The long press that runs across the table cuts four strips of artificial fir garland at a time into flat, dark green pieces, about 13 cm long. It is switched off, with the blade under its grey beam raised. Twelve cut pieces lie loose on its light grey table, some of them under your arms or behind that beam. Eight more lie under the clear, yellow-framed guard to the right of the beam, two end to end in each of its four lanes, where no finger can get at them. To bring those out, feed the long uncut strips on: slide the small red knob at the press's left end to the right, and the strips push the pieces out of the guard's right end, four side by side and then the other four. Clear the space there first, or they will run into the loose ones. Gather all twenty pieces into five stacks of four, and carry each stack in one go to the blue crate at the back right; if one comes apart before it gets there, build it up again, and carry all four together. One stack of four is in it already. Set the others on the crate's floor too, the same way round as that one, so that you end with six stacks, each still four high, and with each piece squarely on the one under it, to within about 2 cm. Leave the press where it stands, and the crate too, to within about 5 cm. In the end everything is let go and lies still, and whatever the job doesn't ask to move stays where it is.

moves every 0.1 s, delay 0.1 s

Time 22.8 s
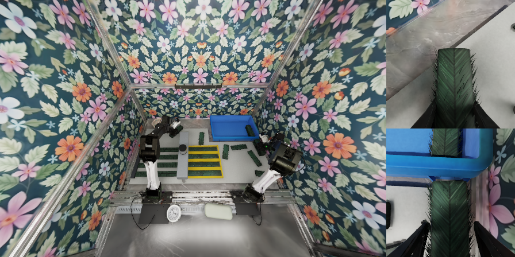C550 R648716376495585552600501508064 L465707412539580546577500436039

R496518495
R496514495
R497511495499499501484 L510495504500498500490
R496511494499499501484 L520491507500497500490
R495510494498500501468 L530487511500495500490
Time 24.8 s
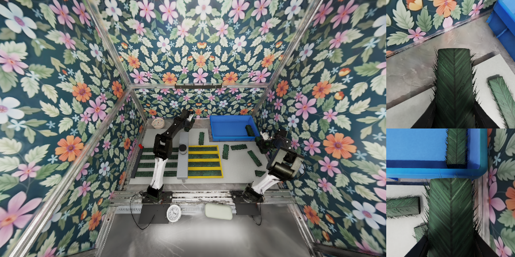C550 R641701372494587550600504505038 L496697424526579555590501457039

R493475500502504498490 L504502498498495500490
R494477500501503498490 L503501499498495500490
R493477501501503497490 L503501499498495501490
R493476501502503497490 L504500499498495501490
R494477501502502497490 L503500498499496501490
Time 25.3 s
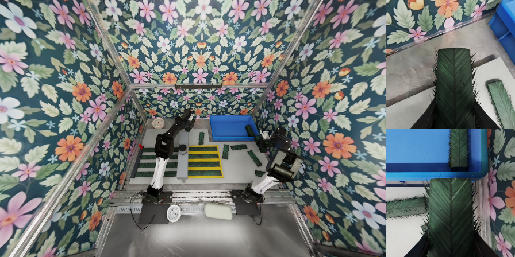C550 R639698372495587549600504503038 L498697425523579556592501461039

R497480501502502497490 L502501497498497501490
R498482501502502497490 L499502497498497501490
R498484501502502498490 L499502497498497501490
R498484501502501498490 L499502497
R498484501503501497490 L499502497
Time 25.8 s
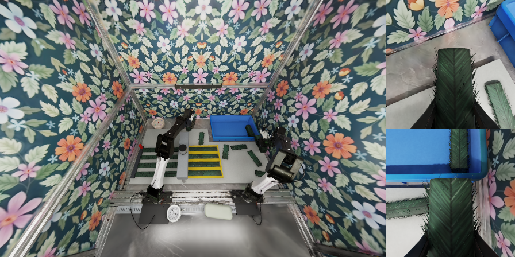C550 R638697372496587549600504502038 L498697424522580556593501462039

R499485501503501497490 L500501498
R500490501
R500497500
R501502500
R500503500
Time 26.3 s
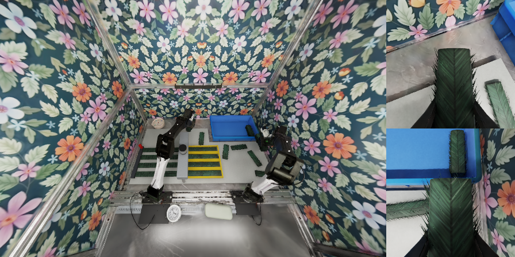C550 R638693373499586552600501501038 L498697424521581555593501464039

R500503500
R500502500
R500502500
R500502500
R500502500
R500502500
R500502500
R500502500
R500502500 L510503493501494500490
R500502500 L519507485501488500490
R500502500 L528512477500485499490
R500502500 L531512472501485499490
R500502500 L528506474503487498490
